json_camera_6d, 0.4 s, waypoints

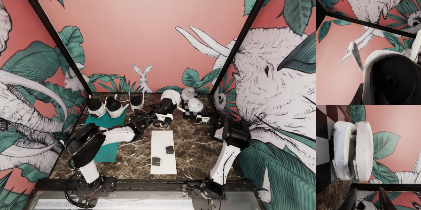R 370 36 899, -29 -73 63, 1 -66 -75, 35. L 43 -8 681, 71 -65 27, 30 63 72, 17. Camera 795, 1 -64 -77
{"right": {"position": [0.370, 0.036, 0.899], "rotation": [-0.958, 0.209, -0.196, 0.011, -0.656, -0.755], "gripper": 0.035}, "left": {"position": [0.043, -0.008, 0.681], "rotation": [0.642, 0.426, -0.637, 0.299, 0.626, 0.720], "gripper": 0.017}}

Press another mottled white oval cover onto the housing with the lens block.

{"right": {"position": [0.328, 0.031, 0.903], "rotation": [-0.933, 0.266, -0.241, 0.009, -0.656, -0.755], "gripper": 0.034}, "left": {"position": [0.043, -0.008, 0.681], "rotation": [0.641, 0.427, -0.638, 0.299, 0.626, 0.720], "gripper": 0.000}}
